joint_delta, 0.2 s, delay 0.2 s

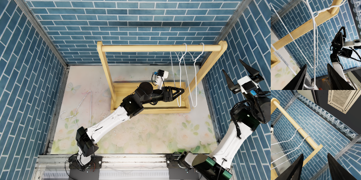R joints -40 80 91 32 -70 -5, 329 -385 570, 81 53 24, 24 -68 70, 59. L joints -52 113 113 0 25 -63, 302 -213 416, 21 -98 0, -45 -9 89, 52. Camera 0 0 1038, 44 -1 -90, -1 -100 1

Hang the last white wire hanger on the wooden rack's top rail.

R500500500500500500499 L502489486505501500502
